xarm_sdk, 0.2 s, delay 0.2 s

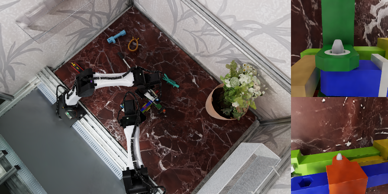R 230 -51 90, 24 -2 -97, 97 -2 24, 32. L 364 21 60, 1 -25 -97, -100 -2 0, 24. Camera 179 -152 1166, 15 15 -98, 71 -70 0
right.set_servo_cartesian([230.2, -50.9, 90.5, 166.0, 1.0, 88.8])
right.set_gripper_position(294)
left.set_servo_cartesian([363.7, 21.1, 60.3, -179.8, -14.7, -88.7])
left.set_gripper_position(217)

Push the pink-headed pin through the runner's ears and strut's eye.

right.set_servo_cartesian([226.0, -61.9, 97.9, 165.4, 2.7, 87.7])
right.set_gripper_position(298)
left.set_servo_cartesian([363.8, 21.4, 60.3, -179.8, -14.7, -88.9])
left.set_gripper_position(0)
